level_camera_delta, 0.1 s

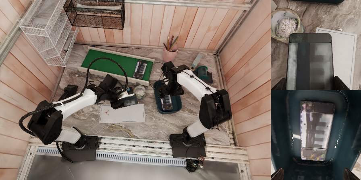R 203 844 403, 1 100 -2, 98 0 18, 90. L -66 847 373, 53 84 14, 21 4 -98, 70. Camera 942, 0 89 46, 100 0 0

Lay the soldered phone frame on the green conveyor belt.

R500500500500500500501 L507474538501481493487
